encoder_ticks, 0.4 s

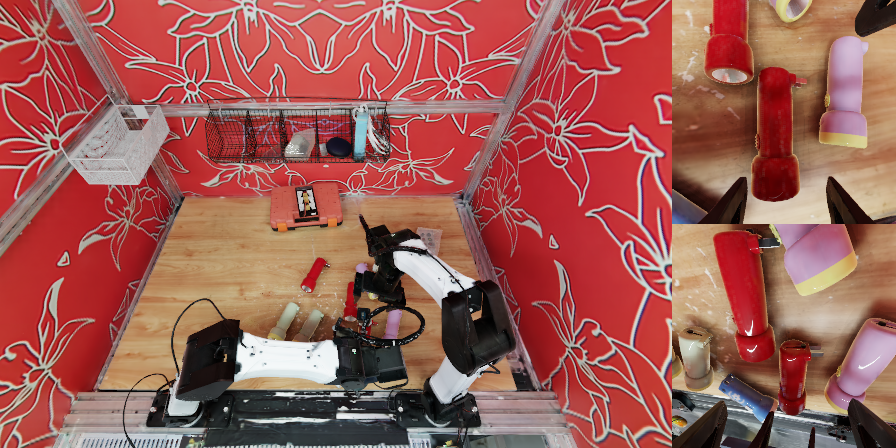R joints 23 95 70 -69 -15 31, 239 -155 104, -15 25 -96, -17 -96 -22, 91. L joints -84 118 88 -44 -29 -73, 126 -132 70, 50 -18 -84, -14 -98 13, 56. Camera -127 -66 882, 64 1 -77, 0 -100 -1
2308,3128,2847,1264,1872,2397,91,1088,3396,3046,1552,1720,1216,56

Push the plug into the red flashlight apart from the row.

2308,3128,2847,1264,1872,2397,91,1087,3439,2986,1644,1718,1202,57
